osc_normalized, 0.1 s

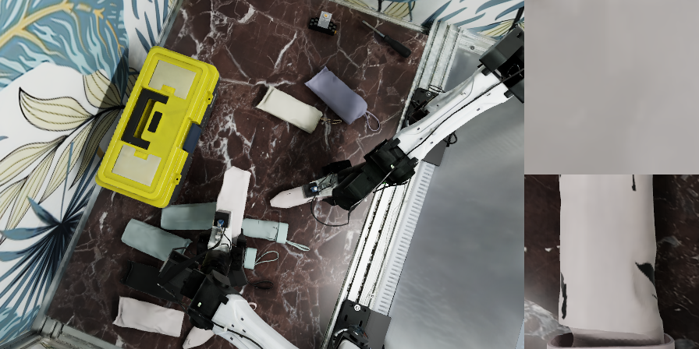R 186 -41 43, 37 27 -89, 58 -82 -1, 52. L 374 144 92, 8 -59 -80, -98 -20 5, 59. Camera 312 72 909, 4 -11 -99, -94 -35 0

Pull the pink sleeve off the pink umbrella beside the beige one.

[0.002, 0.028, -0.043, 0.001, 0.002, -0.051, 0.75, 0.001, -0.014, 0.007, 0.000, -0.008, 0.083, 0.62]
